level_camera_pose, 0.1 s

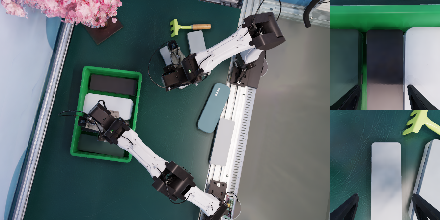R 49 1115 306, -21 87 45, 90 -1 44, 86. L -249 1133 59, -43 90 6, 13 0 99, 75. Camera 1191, 0 99 11, 100 0 0
R512779326479587545590499544086 L438783265457590506513500599075

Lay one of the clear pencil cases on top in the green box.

R512779326479587545590499544087 L443774264460591510523500597073
